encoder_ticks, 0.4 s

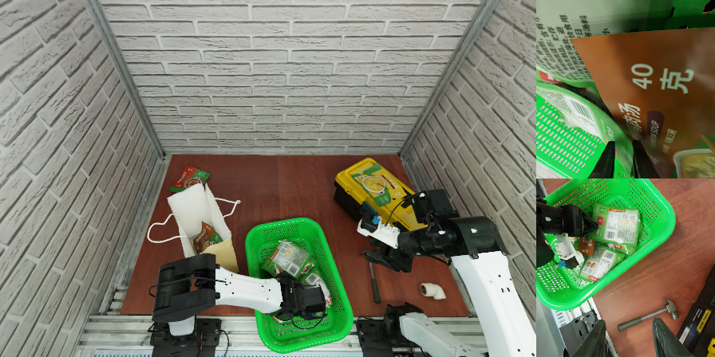R joints 7 56 73 -90 -27 -55, 150 -210 254, 21 49 -85, 91 -41 -1, 40. L joints -82 100 55 -39 -38 46, 140 20 39, 61 1 -79, -64 60 -49, 15. Camera -121 59 883, 63 1 -78, 1 -100 0
2130,2684,2883,1027,1746,1427,40,1114,3181,2669,1602,1616,2573,15

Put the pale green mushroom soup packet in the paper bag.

2130,2684,2883,1027,1746,1427,40,1104,3137,2826,1390,1620,2555,0
